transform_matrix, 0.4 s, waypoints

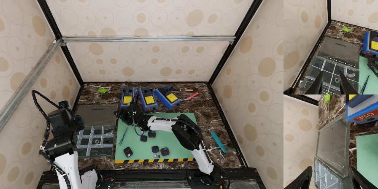R 357 198 100, 46 76 -46, -2 -51 -86, 67. L 228 386 288, 74 26 -62, 33 -94 0, 28. Camera -118 64 898, 63 -2 -77, -2 -100 1
right matrix: 0.890 -0.019 0.455 0.357 -0.400 -0.511 0.761 0.198 0.218 -0.860 -0.462 0.100; gripper: 0.067
left matrix: 0.580 0.332 0.744 0.228 0.208 -0.943 0.259 0.386 0.787 0.004 -0.617 0.288; gripper: 0.028

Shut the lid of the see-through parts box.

right matrix: 0.904 -0.060 0.423 0.358 -0.389 -0.529 0.755 0.210 0.179 -0.847 -0.501 0.061; gripper: 0.066
left matrix: 0.577 0.328 0.748 0.227 0.200 -0.945 0.259 0.386 0.792 0.000 -0.610 0.291; gripper: 0.026
